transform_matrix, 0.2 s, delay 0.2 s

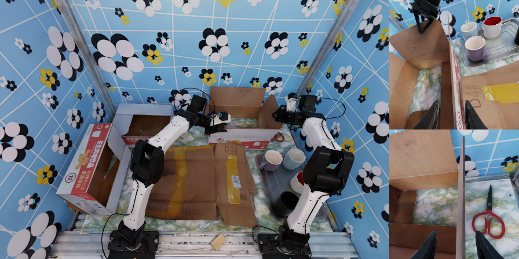R 547 -369 213, 73 18 -66, 3 -97 -24, 47. L 442 -75 234, 8 -89 -45, -94 8 -32, 32. Camera -124 62 886, 64 1 -76, 2 -100 1
right matrix: 0.682 0.030 0.731 0.547 -0.155 -0.971 0.184 -0.369 0.715 -0.238 -0.658 0.213; gripper: 0.047
left matrix: -0.323 -0.943 0.080 0.442 -0.455 0.080 -0.887 -0.075 0.830 -0.323 -0.455 0.234; gripper: 0.032

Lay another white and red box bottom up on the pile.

right matrix: 0.659 -0.003 0.752 0.553 -0.194 -0.967 0.165 -0.376 0.727 -0.255 -0.638 0.214; gripper: 0.055
left matrix: -0.275 -0.942 0.191 0.458 -0.563 -0.003 -0.826 -0.066 0.779 -0.335 -0.529 0.214
